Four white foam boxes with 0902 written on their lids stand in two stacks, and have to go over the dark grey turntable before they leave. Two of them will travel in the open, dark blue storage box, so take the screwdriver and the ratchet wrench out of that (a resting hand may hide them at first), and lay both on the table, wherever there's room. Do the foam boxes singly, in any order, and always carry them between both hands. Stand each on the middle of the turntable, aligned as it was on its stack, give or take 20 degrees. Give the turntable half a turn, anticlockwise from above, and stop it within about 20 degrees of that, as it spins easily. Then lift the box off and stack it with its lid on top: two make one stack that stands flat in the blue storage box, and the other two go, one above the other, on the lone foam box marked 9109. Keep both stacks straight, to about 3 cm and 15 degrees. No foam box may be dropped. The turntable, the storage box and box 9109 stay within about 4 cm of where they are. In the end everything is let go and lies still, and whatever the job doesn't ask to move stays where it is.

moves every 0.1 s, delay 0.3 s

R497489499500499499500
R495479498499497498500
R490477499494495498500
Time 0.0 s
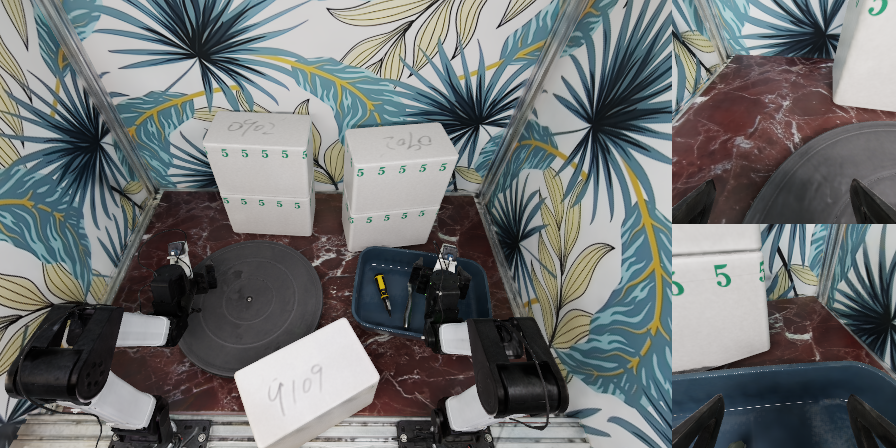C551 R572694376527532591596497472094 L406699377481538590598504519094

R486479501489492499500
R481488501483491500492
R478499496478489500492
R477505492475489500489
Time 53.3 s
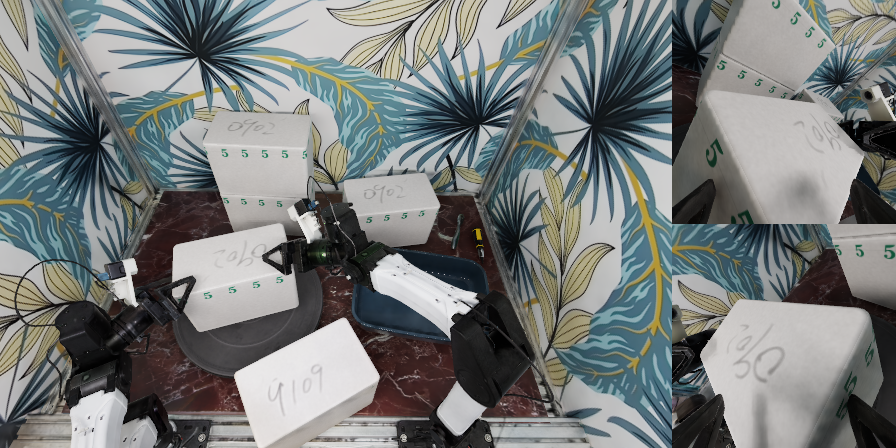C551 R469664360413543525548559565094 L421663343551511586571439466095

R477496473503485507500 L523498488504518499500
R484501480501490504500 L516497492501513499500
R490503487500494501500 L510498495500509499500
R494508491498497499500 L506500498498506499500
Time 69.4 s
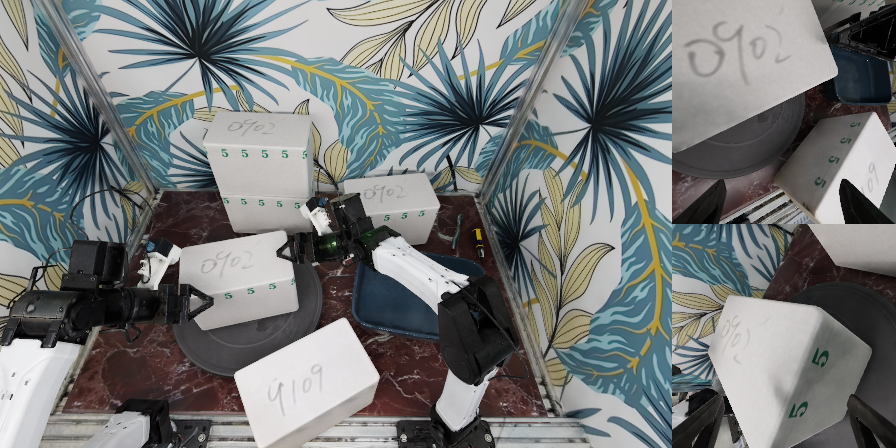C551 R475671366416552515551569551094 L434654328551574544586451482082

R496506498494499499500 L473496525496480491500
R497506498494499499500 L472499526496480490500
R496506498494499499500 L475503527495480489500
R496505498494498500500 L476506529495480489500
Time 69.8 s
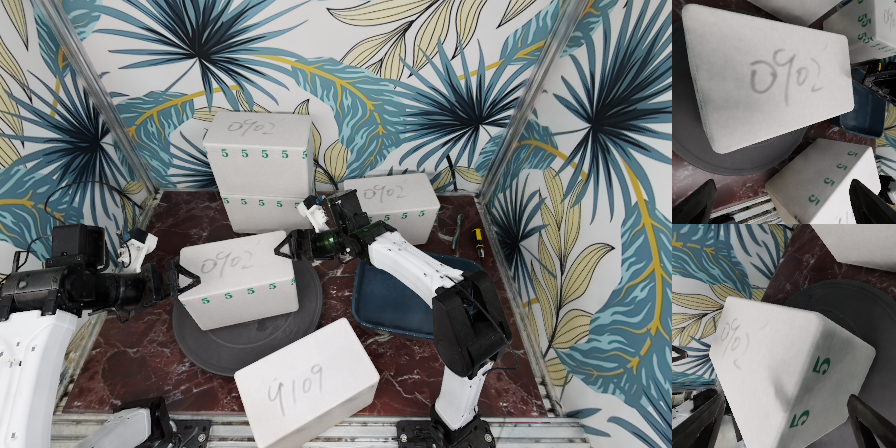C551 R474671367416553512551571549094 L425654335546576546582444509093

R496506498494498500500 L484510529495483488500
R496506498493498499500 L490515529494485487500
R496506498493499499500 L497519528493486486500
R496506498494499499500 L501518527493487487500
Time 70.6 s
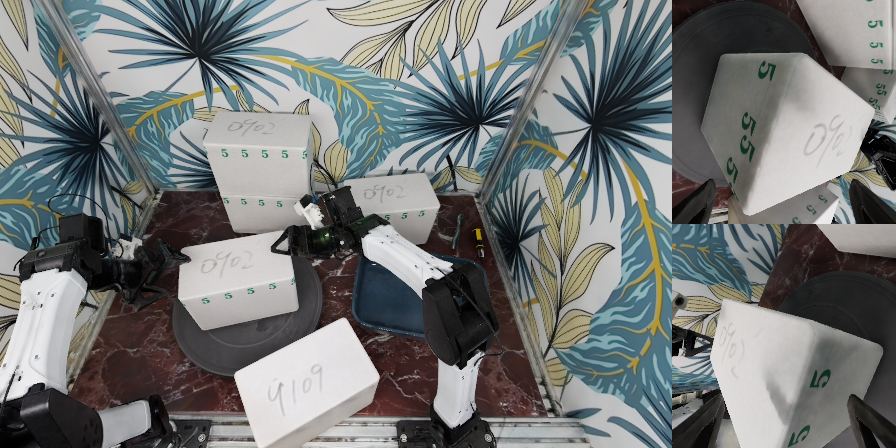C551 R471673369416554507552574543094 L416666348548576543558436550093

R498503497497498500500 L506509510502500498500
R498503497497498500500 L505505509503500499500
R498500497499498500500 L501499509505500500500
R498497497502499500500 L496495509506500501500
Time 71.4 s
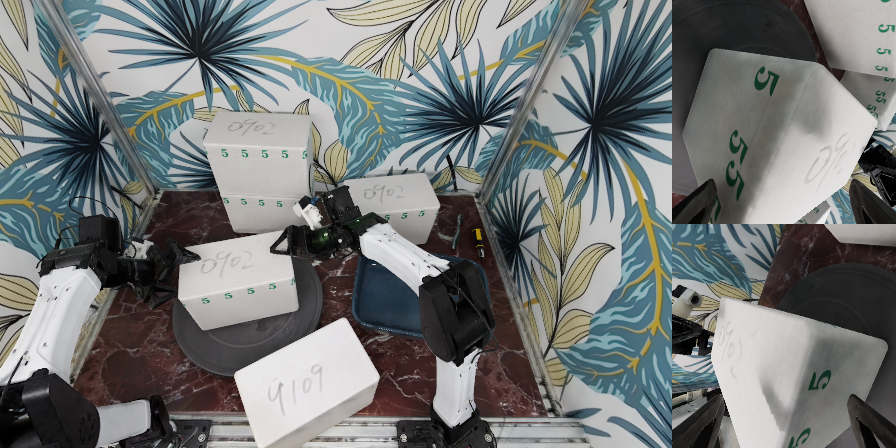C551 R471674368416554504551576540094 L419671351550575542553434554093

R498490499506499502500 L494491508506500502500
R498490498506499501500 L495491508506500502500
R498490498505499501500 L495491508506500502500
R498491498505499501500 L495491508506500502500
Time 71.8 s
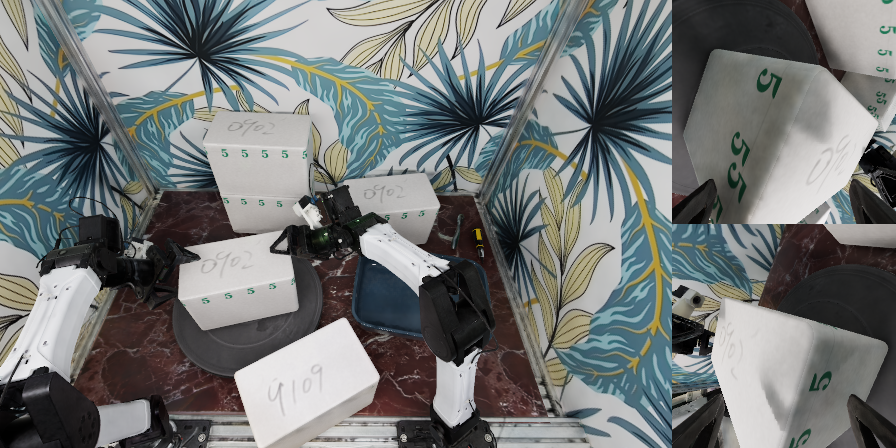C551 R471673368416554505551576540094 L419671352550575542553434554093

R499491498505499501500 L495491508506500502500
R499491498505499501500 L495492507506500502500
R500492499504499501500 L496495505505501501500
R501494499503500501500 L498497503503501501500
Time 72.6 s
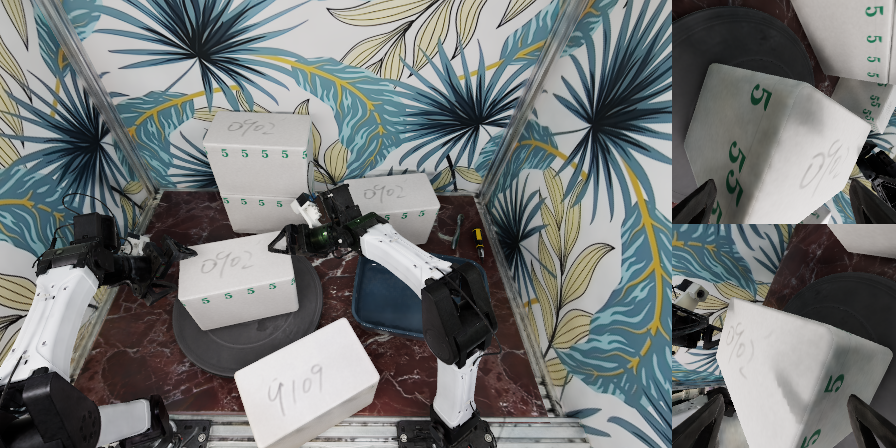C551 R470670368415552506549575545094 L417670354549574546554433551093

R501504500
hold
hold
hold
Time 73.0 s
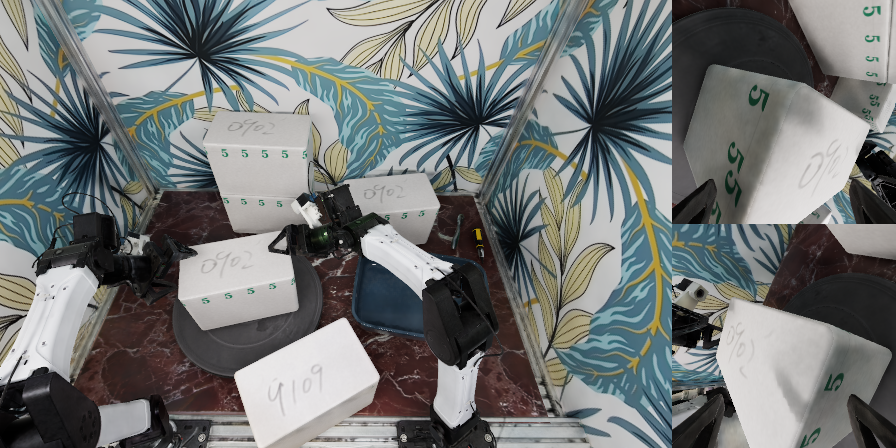C551 R470671368415552506549575545094 L417669354549574546554433550093

R504507493498501496500 L500497507501500499500
R508513486496503492500 L500495515502500498500
R508512483496502491500 L498496518
R507506484497501493500 L497500518
R498502487499499496500 L509508502495502496500
R490503488501497497500 L521511488491506495500
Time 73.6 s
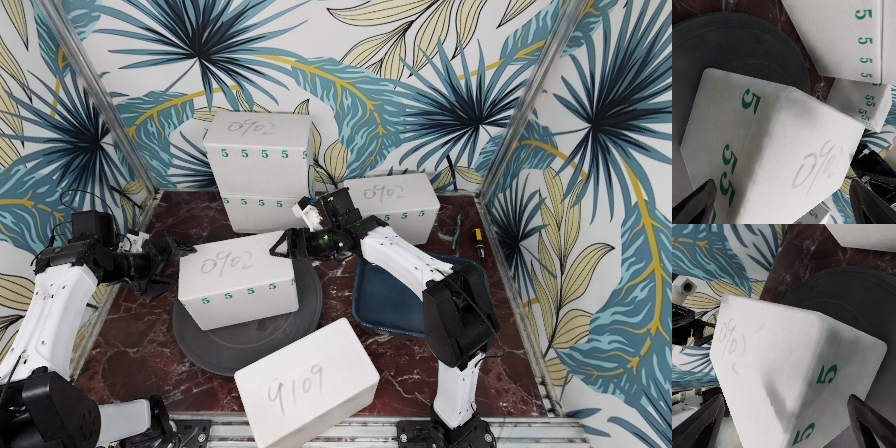C551 R471673366417556506553573543094 L417668356549573548554431548093

R488501489501496499500 L521509488492505494500
R490498491500496501500 L516507490493503495500
R492495494499496503500 L515505492494503493500
R490493492499495505500 L516503493495504492500
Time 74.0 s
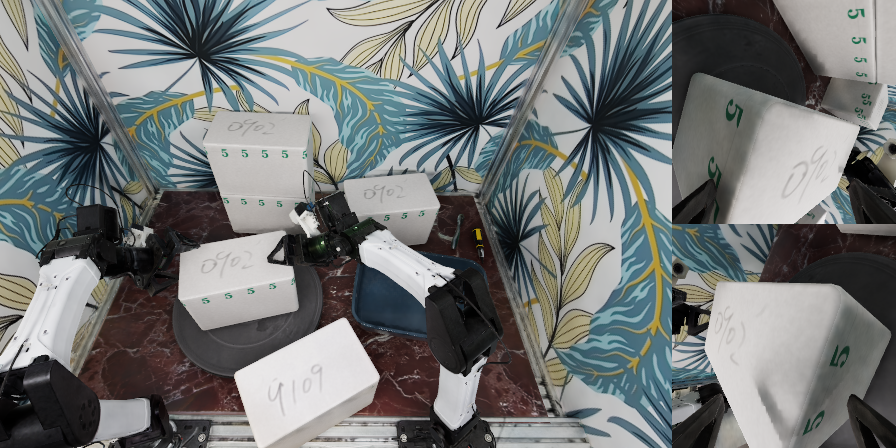C551 R470674362419559506555571544094 L418668358552572546555431547093

R485485488500492508500 L522498493496505489500
R480477484501490511500 L527493493497507486500
R477467482503488513500 L529488493499508485500
R474456481505487516500 L532483493500509483500
R474448481506488517500 L532477493501509483500
R474440482507488518500 L533471493501509482500
R474433481507489517500 L533465492501509482500
R474434482507488517500 L532468493501509482500
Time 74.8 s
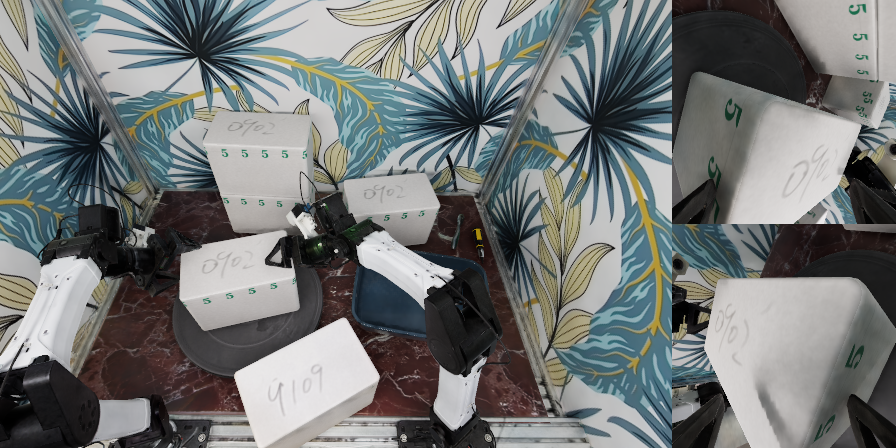C551 R469674361419559505555571545094 L419668358552572546555431547094

R474430481508489517500 L532468492500509482500
R474434481508489518500 L531474492499509482500
R476429480508489518500 L533468491499509481500
R475432481508489518500 L532473492499509482500
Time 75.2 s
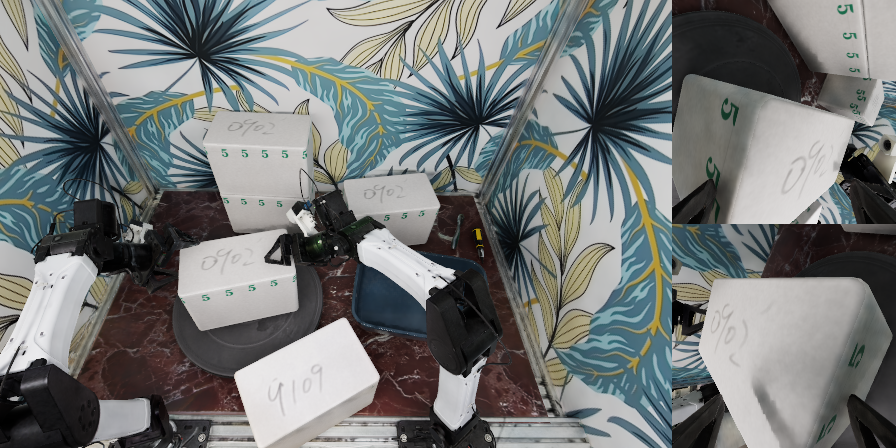C551 R470671362420560505556571543094 L419663357552572546555430546094

R475435481508489517500 L531477493499508482500
R476430481508489517500 L532473492498508482500
R475434480508489517500 L532476492498508482500
R478423480508489518500 L534463490499508482500
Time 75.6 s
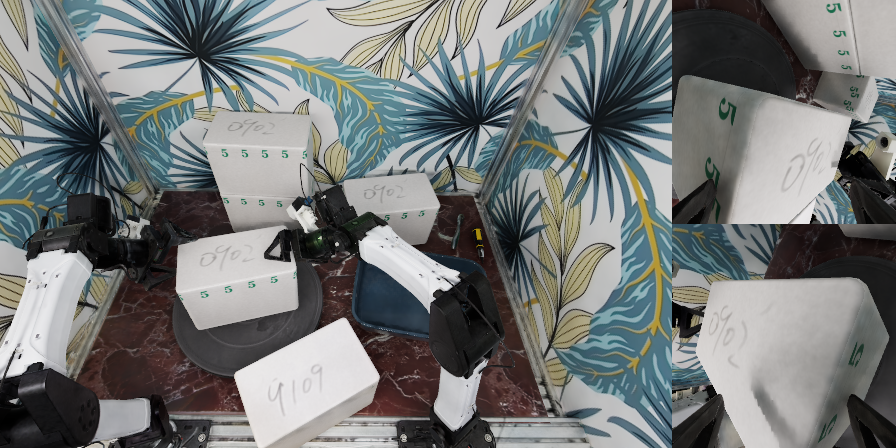C551 R470668362420560506556571543094 L420659357553571546554430546094

R478429479507489518500 L533469490499508482500
R477434479507488518500 L532474491499508483500
R480428478507489519500 L534468489499508482500
R480432478507488518500 L533471489499509483500
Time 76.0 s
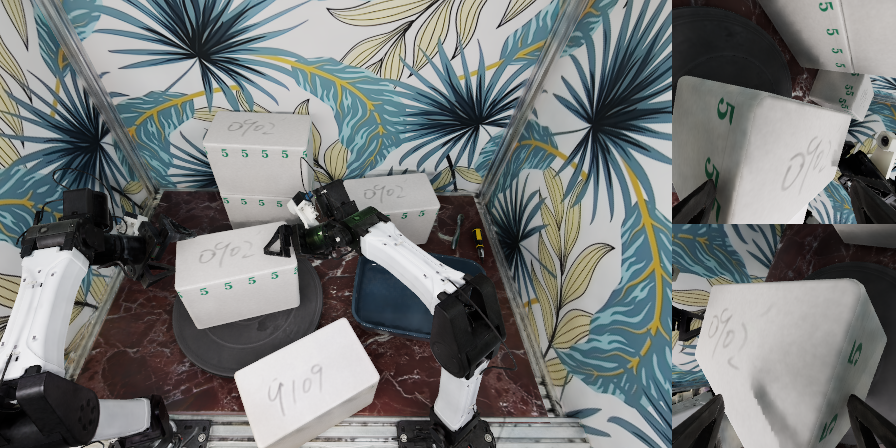C551 R470663362420560508557570542094 L421654356554571546554429546094

R479433479507488519500 L532472491500509483500
R483424477508487520500 L534467488500508483500
R482430477507487519500 L534472489499508483500
R481432477507487520500 L533474490500508483500
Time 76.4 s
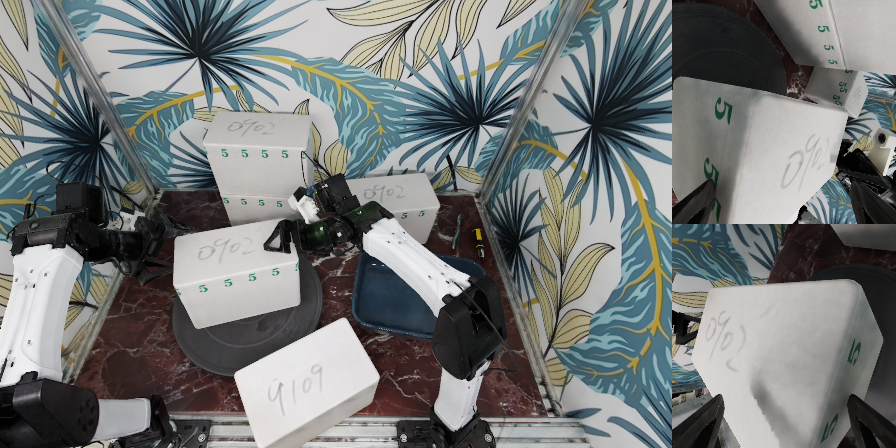C551 R471659361421560508558570541094 L422650355554570546553429546094

R484424474508486521500 L534467487500508484500
R483430474507486520500 L533471488500508484500
R481432474507486520500 L532472489501508485500
R485427471507485520500 L534469487501508485500
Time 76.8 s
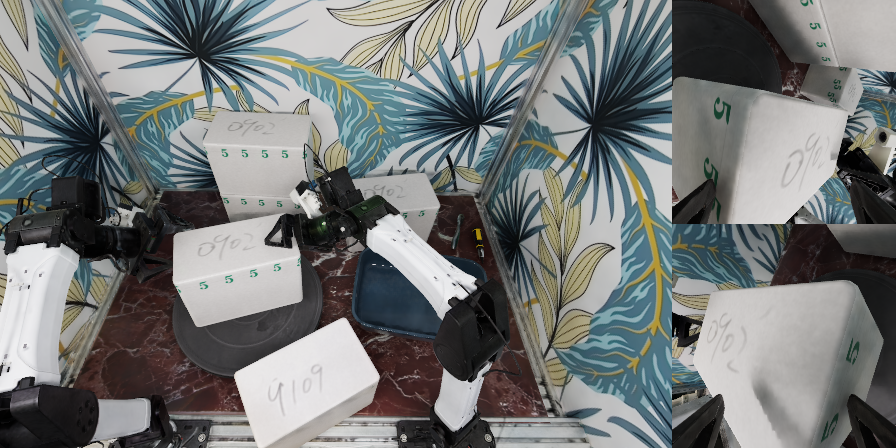C551 R472655361421560509558570541094 L423646354555570546552429546094

R484432471506484520500 L533472487501508485500
R482435472507484520500 L531473489502508486500
R486430469507484521500 L533468486502507486500
R484435468506483520500 L531471488502507486500
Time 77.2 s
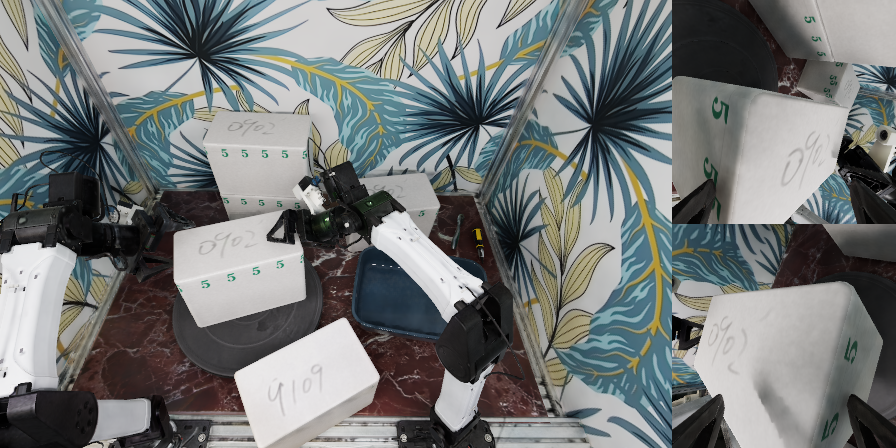C551 R474650361421560510558571540094 L425642352556569545552428546094

R482436469507483520500 L529473490502507487500
R486431466507482521500 L532469487503507487500
R485436466506482520500 L530473489503507487500
R491430463505482521500 L535465485504507488500
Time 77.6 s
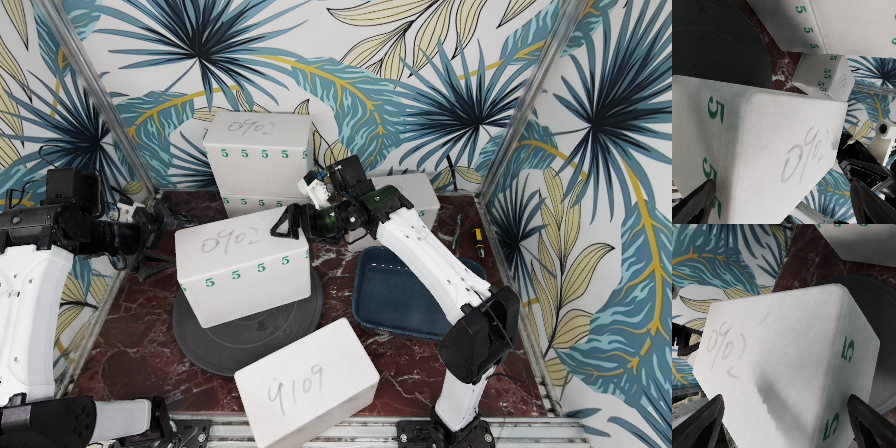C551 R476646361420559512559571540094 L428638350557568545551427546094

R487433463505482521500 L530469488504506488500
R484438463505481521500 L526474492504506489500
R488436460504481521500 L527472490504506489500
R486441461503481520500 L525476493504506490500
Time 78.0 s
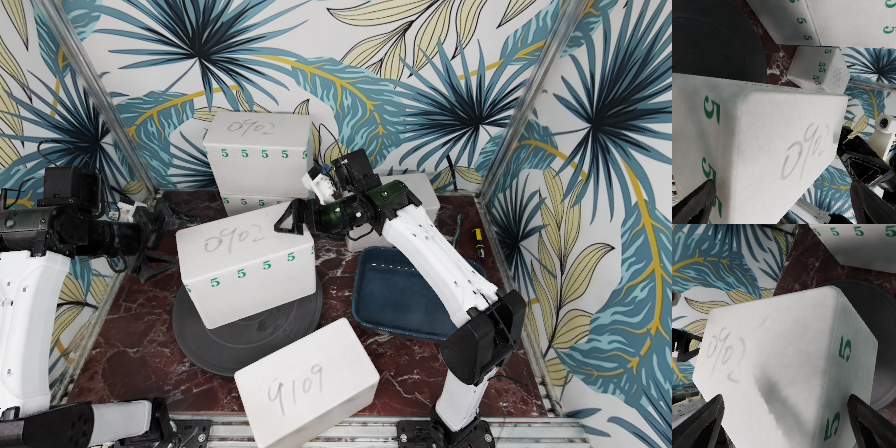C551 R479642361420559513559570540094 L432633347559567545550426545094

R493434458502481521500 L531468490505506490500
R489436459503480521500 L526472493505505490500
R486440460503480521500 L522475497505505491500
R490439456502480521500 L524472495506505491500
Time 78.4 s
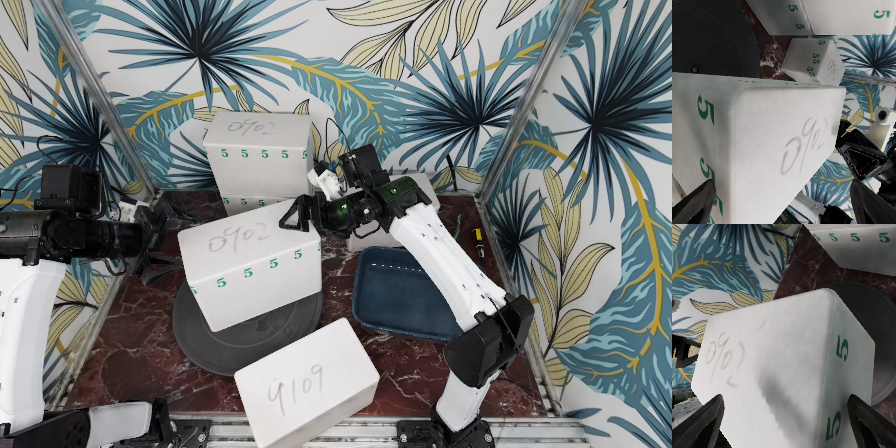C551 R482639360420559514559570540094 L436630344560566545549425544094

R496438453500480520500 L531467492507505491500
R495439454501481520500 L529469494508505491500
R489442455502481521500 L521473499507504491500
R492443451501480521500 L521470501508503491500
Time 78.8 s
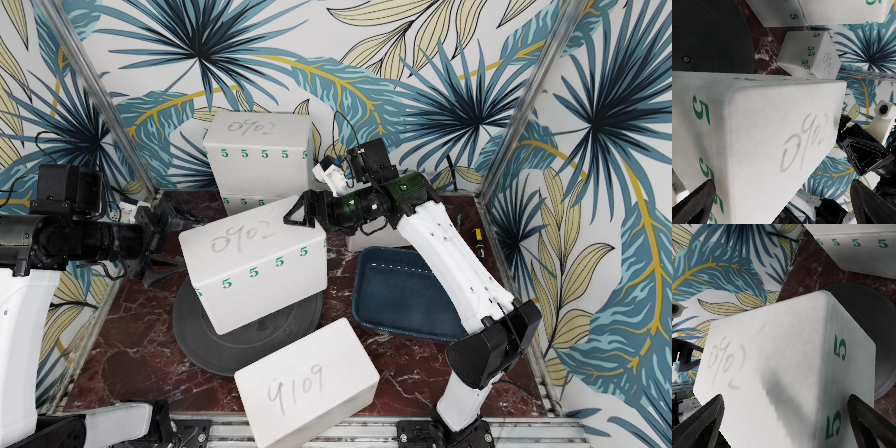C551 R485635359419557514558571540094 L440626340562565544549424544094

R498443449499480520500 L529465500510504491500
R504442445497481520500 L537459496511505490500
R498444447498481519500 L529464501511503490500
R499443443498480520500 L528460504512501490500
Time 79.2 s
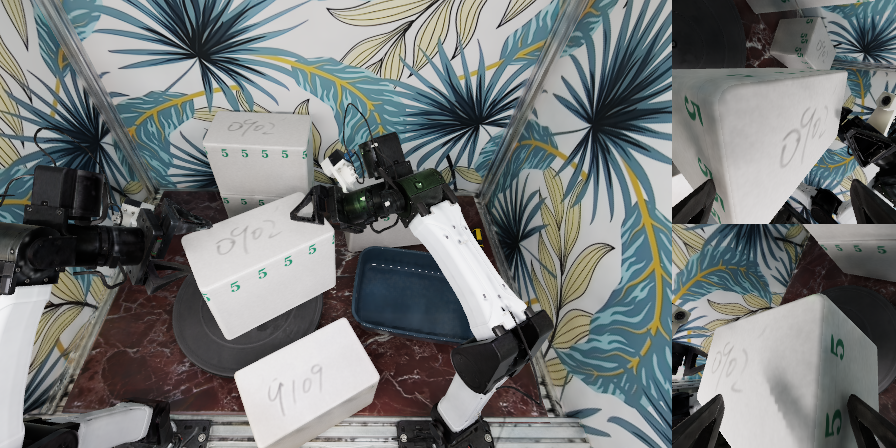C551 R489629357418555515556572541094 L445621335564563543548423542094

R493449449498480519500 L521467512512500491500
R498453447496481519500 L529462510513501490500
R501456443494482519500 L534460508513502489500
R506455438494482519500 L540456503514503487500
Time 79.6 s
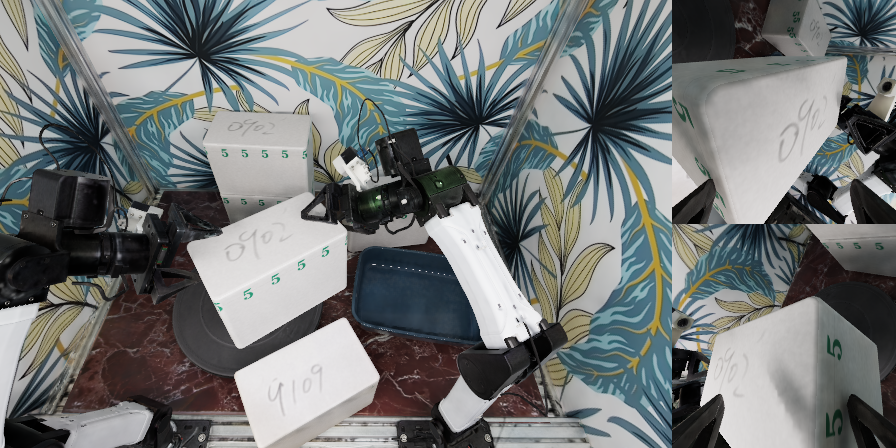C551 R494624353417554514555573540094 L451616328568561541548421539094

R500457442495482519500 L532459510514501487500
R499460442495482519500 L533459512514499486500
R499464442494482518500 L535459509513498486500
R503465440493483518500 L541458503513500485500
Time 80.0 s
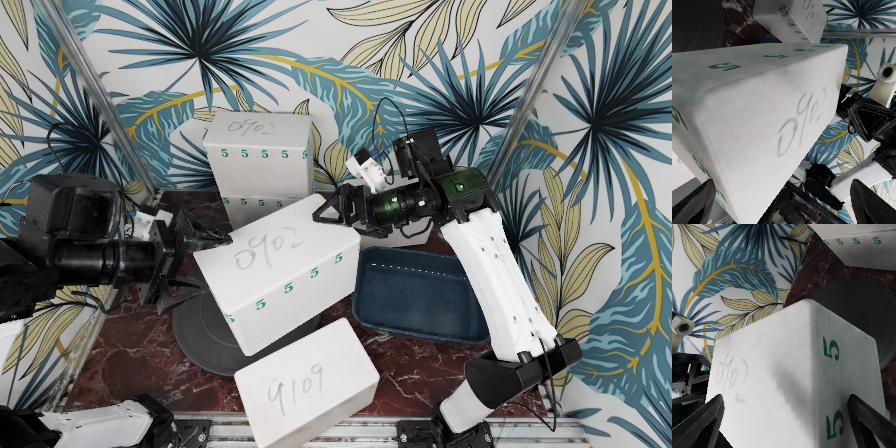C551 R499620348416553514554575539094 L458612321571560537549420536094

R504463436493483518500 L541458501512499484500
R504463434493484519500 L540459502511497484500
R501464432492483519500 L538459500510496483500
R499466432491483519500 L537459499509495483500
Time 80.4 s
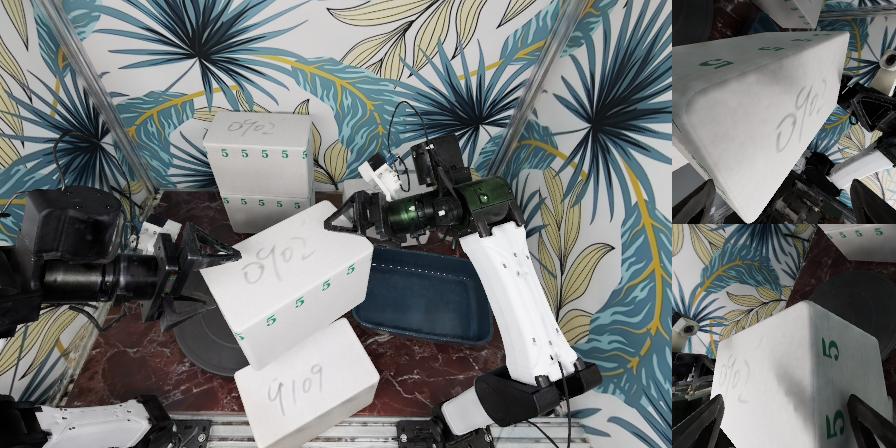C551 R504617341415551514553576538094 L463610313574559532550420533094

R496467432490483519500 L535462498508494483500
R495468431490482519500 L533463497507493483500
R494469433491482518500 L531468496506493484500
R492468435492482518500 L528471495505492485500
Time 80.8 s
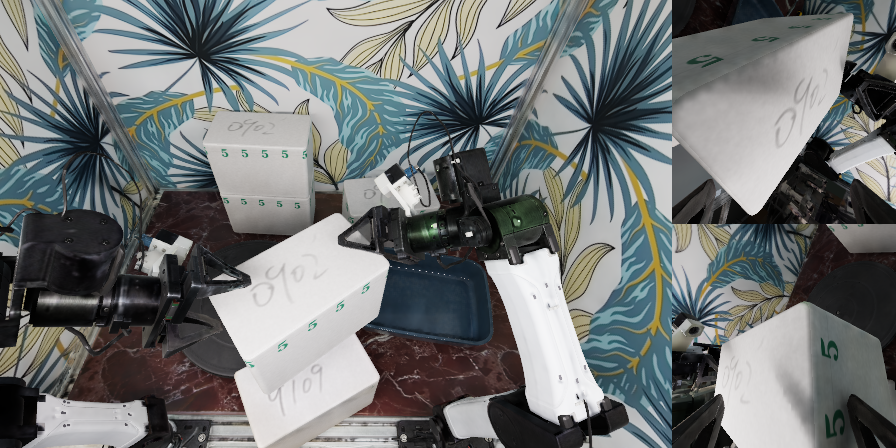C551 R509615331415550515552577538094 L468607302578558525551419528094

R490471437494481518500 L526471493504492484500
R488473438496481518500 L525470492503491482500
R487482440496479518500 L523480496503490483500
R486490443497477518500 L522491499503489485500
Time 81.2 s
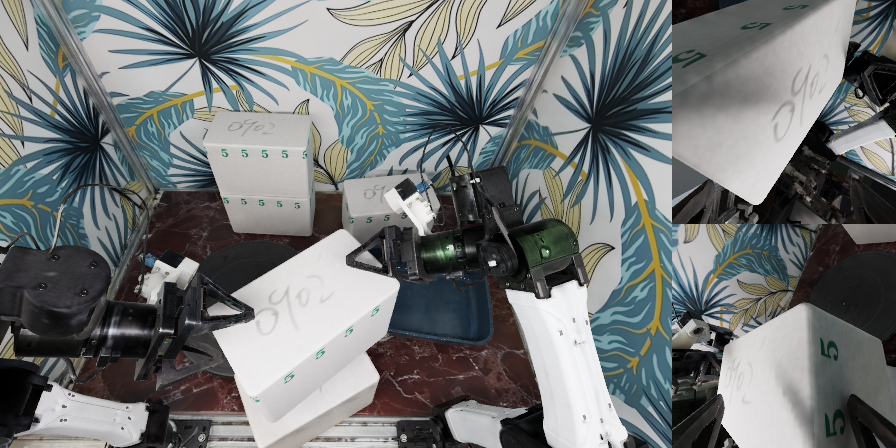C551 R511613321414549514550577539094 L471606290581557516553418524094

R487499454498478517500 L524499509503487486500
R488502463498479517500 L527501515504487486500
R488498472498481516500 L529497521505486484500
R488494474499482517500 L529493523505486483500
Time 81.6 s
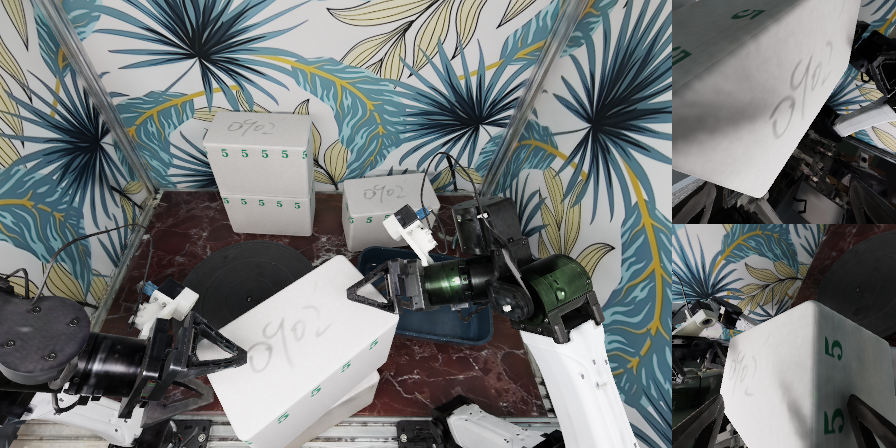C551 R511617309412546508545579542094 L470611280581558506555420522094

R488487475499482517500 L528486524505486482500
R488484474499482517500 L528481523505486482500
R490483477497484515500 L526482520505488485500
R491485479495487512500 L524487517505490489500
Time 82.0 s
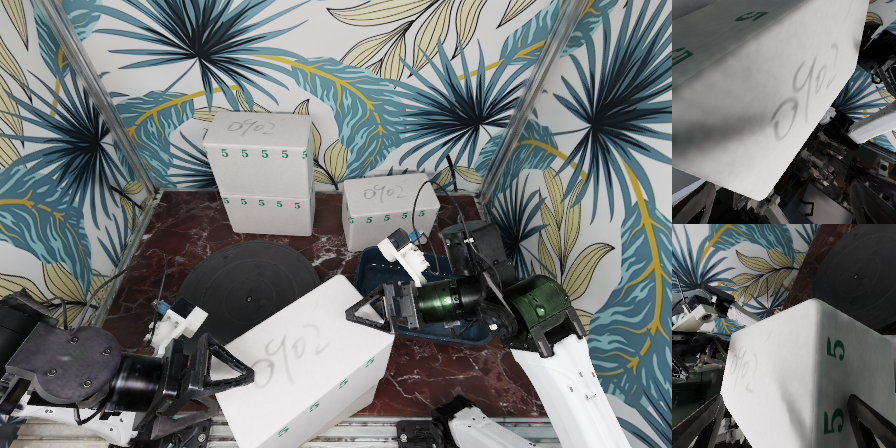C551 R511627308412548506545579541094 L470622279578562506559422522094

R493488485494491509500 L516496513505492495500
R495491490495494506500 L510503510504494500500
R496494494495496504500 L505509508504495503500
R496495494495497503500 L504510508504495504500
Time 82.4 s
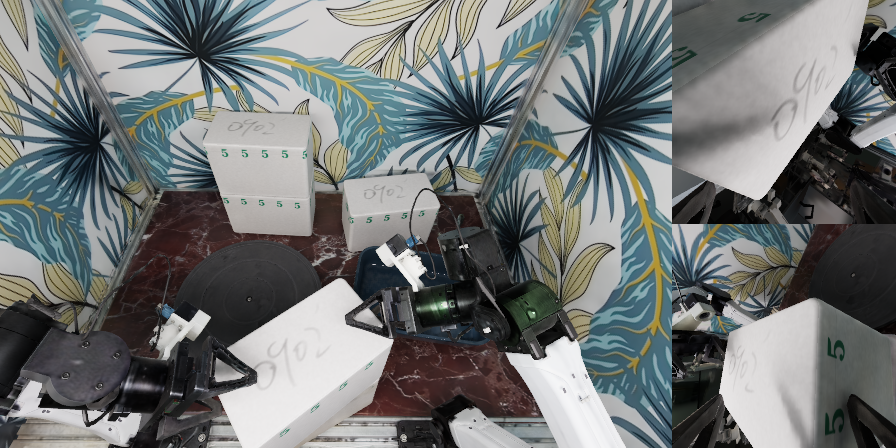C551 R511630308413548505546578542094 L470624279578562507559423522094

R499494497495498503500 L499511506503496505500
R501492500496500503500 L494511505502497506500
R503492501496501502500 L490511503502497507500
R503491501497501502500 L489510502501498507500
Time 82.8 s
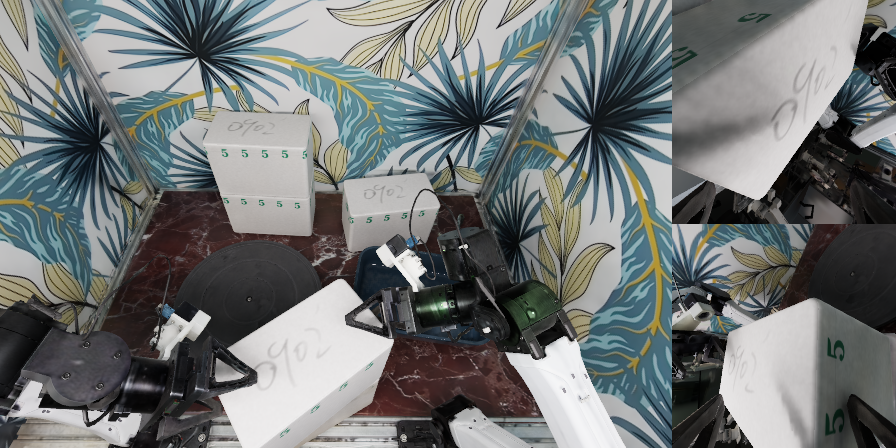C551 R511631308413548505546578542094 L470624279578562507559423522094

R503493501498501501500 L489508502501498506500
R502495500 L491507504501497505500
R504493501498501501500 L491504502501497504500
R506490503499502502500 L490500501501498502500
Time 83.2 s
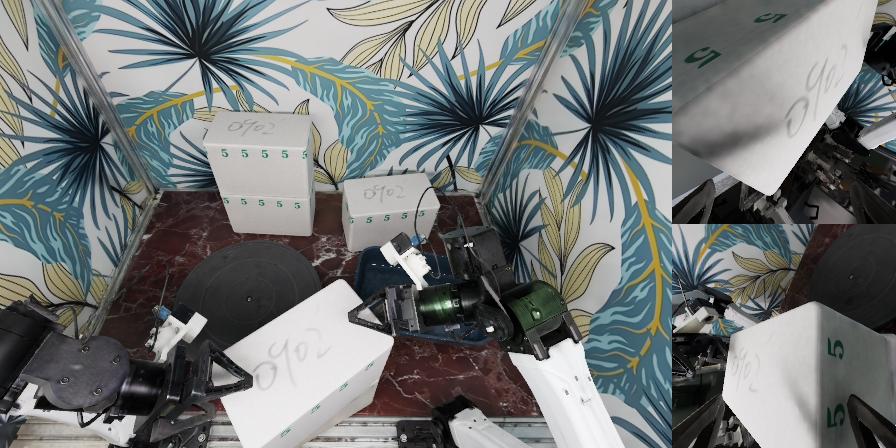C551 R512629308412548507546579541094 L468626279576565506562425522094

R505490502499501502500 L492500503501497502500
R501493499498499502500 L495502506502496502500
R499496497497498502500 L498504507502495502500
R498497498496498502500 L499505507502496502500
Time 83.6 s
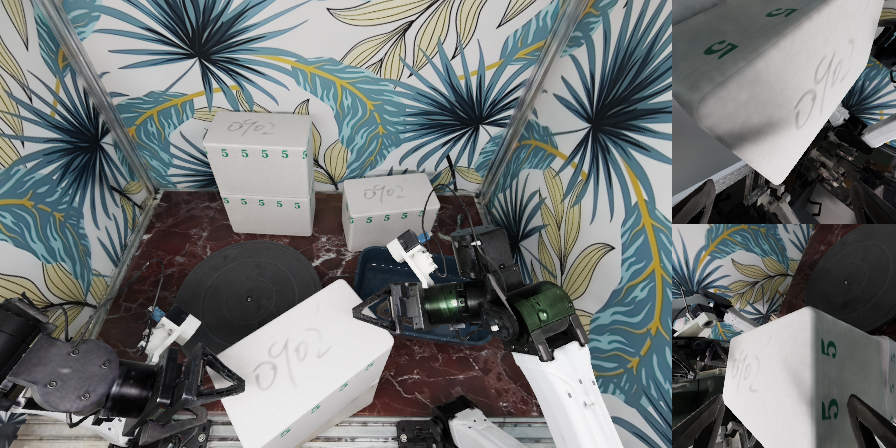C551 R514628310413547511548578540094 L465625277575566504564426521094

R498497498497498502500 L499505507502496502500
R498497498497498502500 L499505507502496502500
R499497499497499501500 L500504506502497502500
R500497499 L500504504502497502500
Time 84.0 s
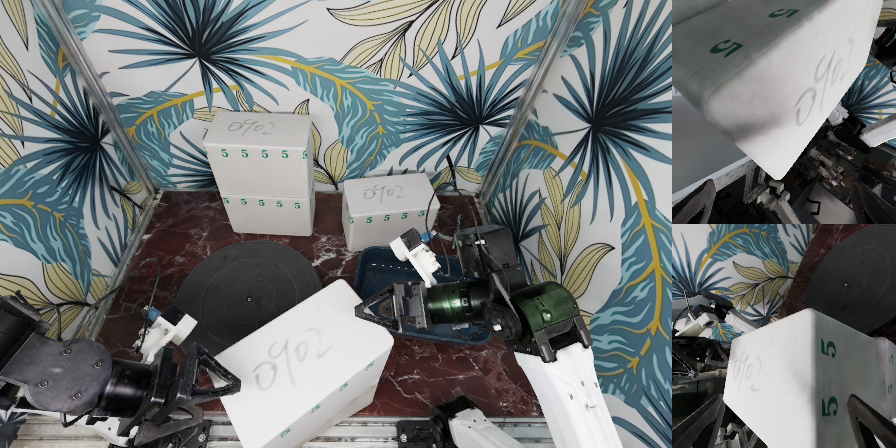C551 R515627310412547511547578540094 L464625277575566504564426522094

R500498499 L500504503
L501503502
L501503500
L502502499
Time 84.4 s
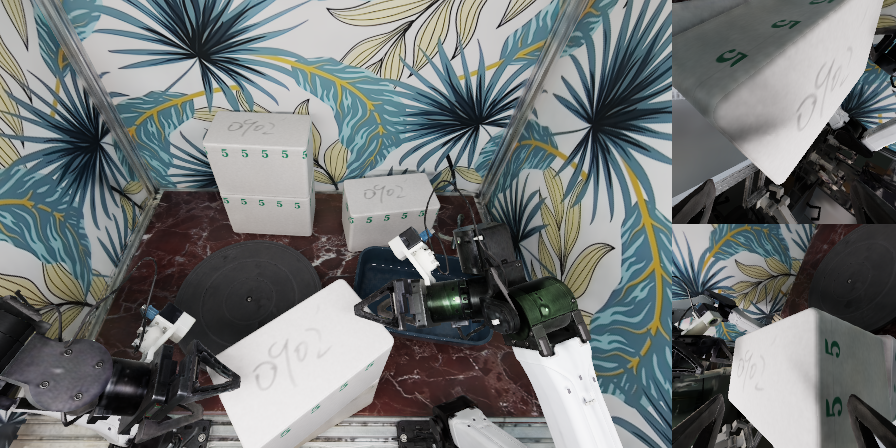C551 R514626309412546509546580539094 L464625278574566507564426522094

L502502499
L502502499
hold
hold
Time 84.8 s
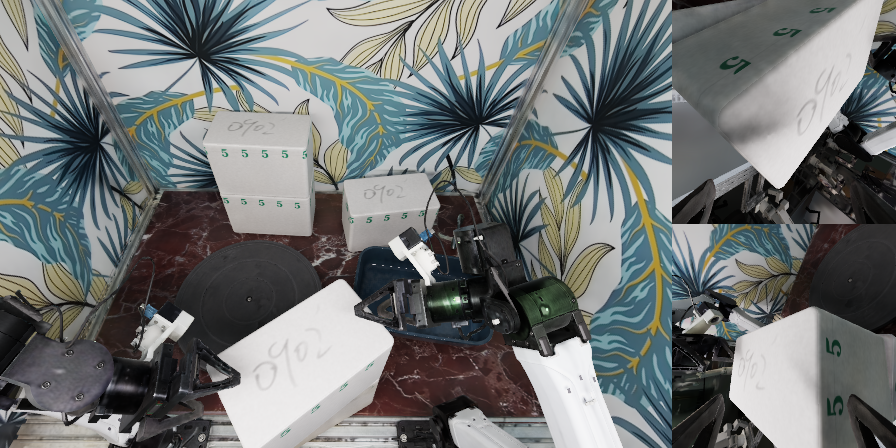C551 R514626309412546509546580538094 L464625279574567508564426523094

hold
hold
R503492503502502502500 L494491497500503500500
R506484505503503503500 L487483495500506500500
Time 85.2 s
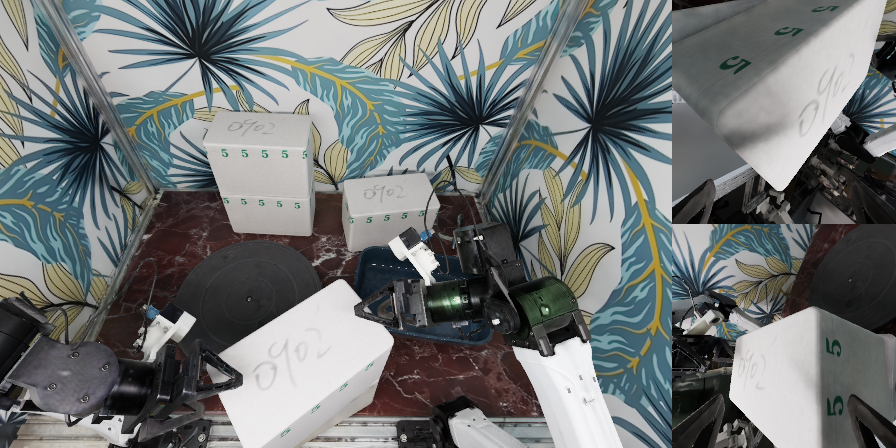C551 R514626309412546509546580538094 L464626279573567508564427523094

R508484515505504503500 L492469501502504496500
R507490523506504503500 L498462507504503491500
R506498529505504503500 L504460513506501489500
R504500524505503502500 L506470512506501492500
R505501527506503502500 L512473518509499493500
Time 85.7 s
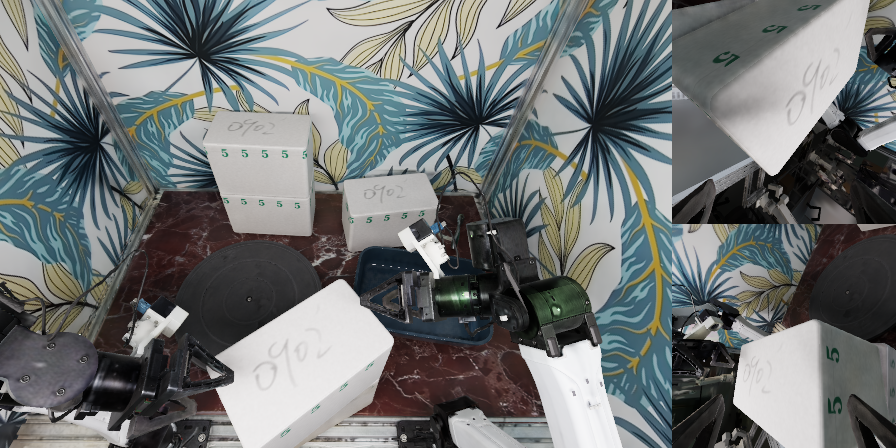C551 R516622312411544516546579539094 L463620279576565507563425521094

R506504531506504502500 L517476524511497493500
R509506536506505502500 L521474531512495492500
R507506530505503502500 L519475524511498492500
R508506531506503502500 L520478526511498492500
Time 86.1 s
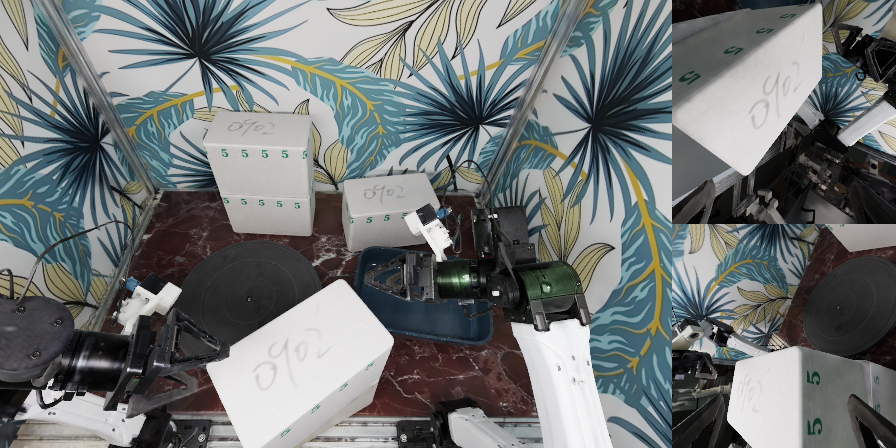C551 R519622322412542522547579538094 L464611285579559514557420518094

R510506532506503502500 L520481529512497492500
R512508536506504502500 L522484537513495492500
R509507530505503502500 L520487528511497493500
R510508529505502501500 L522490530511498494500
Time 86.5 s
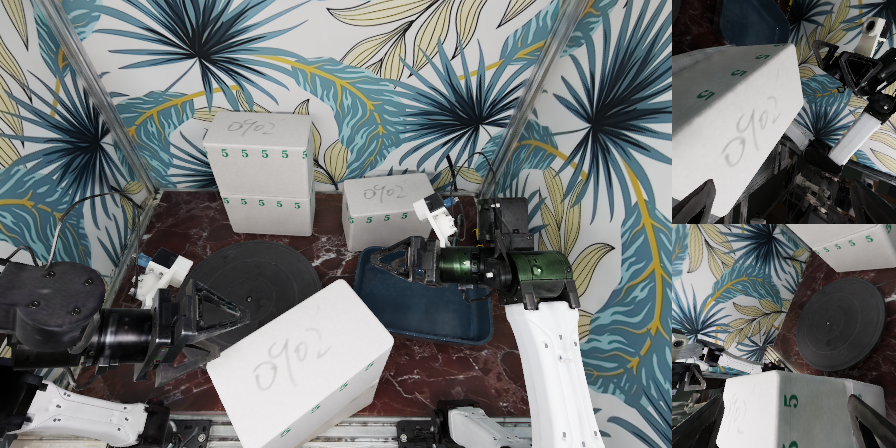C551 R522624331413540529549578538094 L469608295579555526553417515094

R512507529506503502500 L522491533512497495500
R515509534506504502500 L522494540513495495500
R511508526504502501500 L518491530512498495500
R511507526504502501500 L518492531512498495500
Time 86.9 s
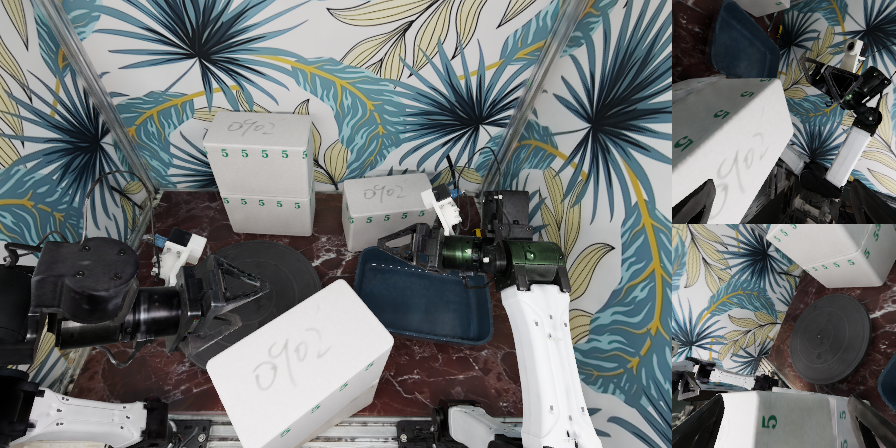C551 R526626341414538535550578538094 L474609305577552537551415511094

R513507527505502501500 L517491534513497495500
R516508531506503502500 L517493540514496495500
R512508525504502501500 L515493532511497495500
R512509525504502502500 L515494533512497495500
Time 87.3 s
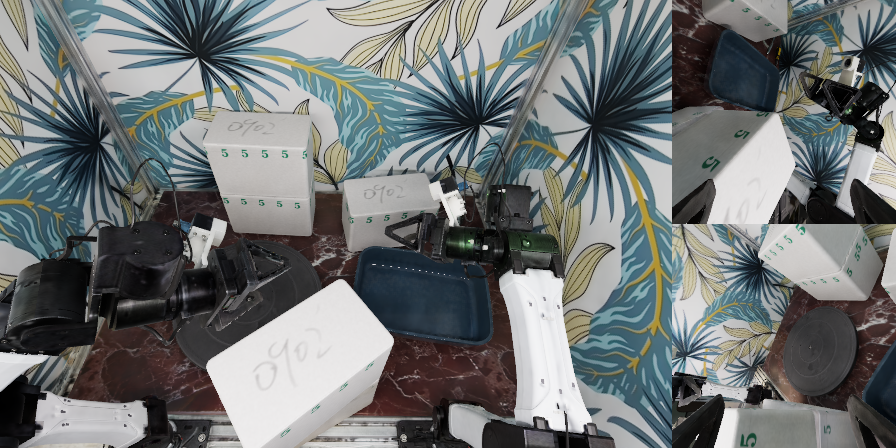C551 R530629349416536540551577538094 L479612316573550546553415508094

R514509526504502502500 L514493535513497495500
R518510530504503502500 L514495542514495495500
R514510524502503502500 L513493534512497496500
R513509524503502501500 L513493534513497496500
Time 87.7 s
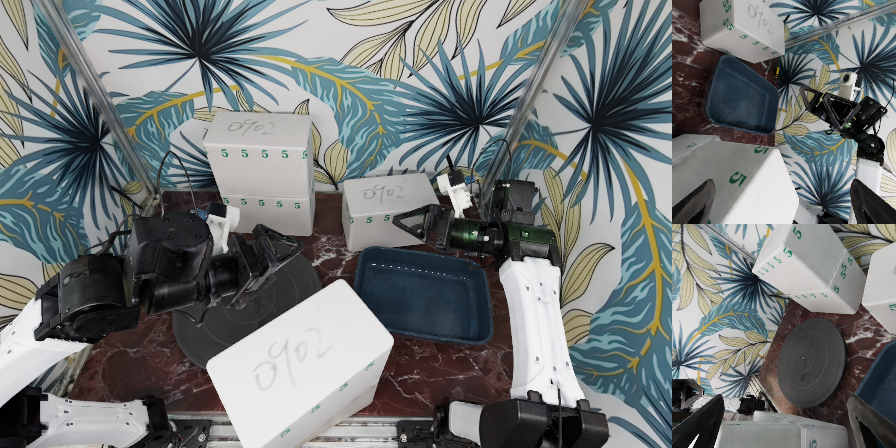C551 R535631357417534544551577538094 L483616327570547554553415504094

R515508524504503502500 L512493537514496495500
R519509530504503502500 L512497543515495496500
R515508524503503502500 L510494535512496496500
R515508524503502502500 L510494535513496496500
